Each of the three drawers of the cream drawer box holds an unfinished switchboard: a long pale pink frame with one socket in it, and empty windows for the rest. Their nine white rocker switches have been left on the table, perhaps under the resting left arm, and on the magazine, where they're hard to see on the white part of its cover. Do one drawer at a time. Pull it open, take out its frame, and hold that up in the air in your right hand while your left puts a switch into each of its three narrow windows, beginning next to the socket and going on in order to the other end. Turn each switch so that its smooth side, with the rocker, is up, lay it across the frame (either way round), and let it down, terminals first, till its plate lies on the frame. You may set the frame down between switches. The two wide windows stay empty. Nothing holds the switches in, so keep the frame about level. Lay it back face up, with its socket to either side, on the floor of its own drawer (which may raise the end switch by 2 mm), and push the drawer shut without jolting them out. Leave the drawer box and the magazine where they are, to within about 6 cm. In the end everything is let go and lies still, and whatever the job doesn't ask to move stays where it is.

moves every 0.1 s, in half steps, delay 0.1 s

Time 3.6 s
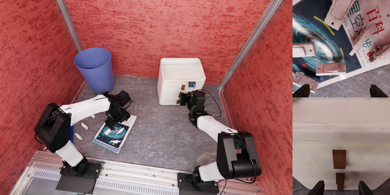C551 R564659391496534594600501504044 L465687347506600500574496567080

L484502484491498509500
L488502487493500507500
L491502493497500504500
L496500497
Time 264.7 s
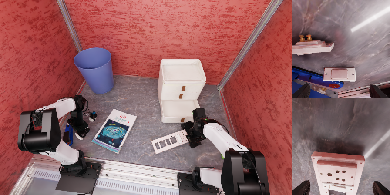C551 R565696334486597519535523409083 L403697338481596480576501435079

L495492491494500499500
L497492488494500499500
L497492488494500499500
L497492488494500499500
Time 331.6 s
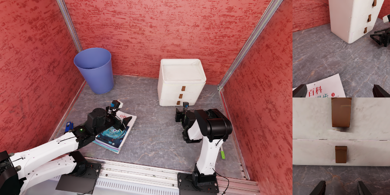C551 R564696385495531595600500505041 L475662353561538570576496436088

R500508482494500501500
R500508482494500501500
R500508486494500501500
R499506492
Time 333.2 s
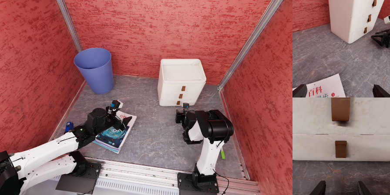C551 R564696383495534594600500505041 L475662353561538570576496436088

hold
hold
hold
hold
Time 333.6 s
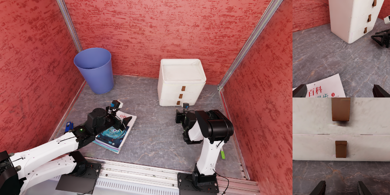C551 R564696383495534594600500505041 L475662353561538570576496436088

hold
hold
hold
hold
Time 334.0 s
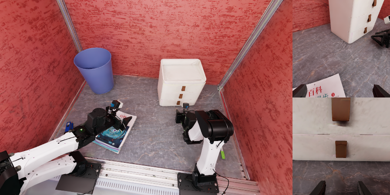C551 R564696383495534594600500505041 L475662353561538570576496436088

done
